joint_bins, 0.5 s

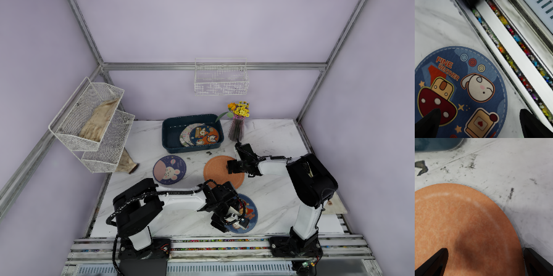R joints 28 107 55 -4 0 18, 378 -102 21, 49 25 -84, 22 -96 -16, 87. L joints -66 97 53 -22 20 57, 98 -52 50, -16 -49 -86, -82 55 -16, 87. Camera -131 58 877, 64 -1 -77, -2 -100 0

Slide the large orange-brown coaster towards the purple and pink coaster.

155 140 149 117 141 152 239 128 128 128 128 128 128 240
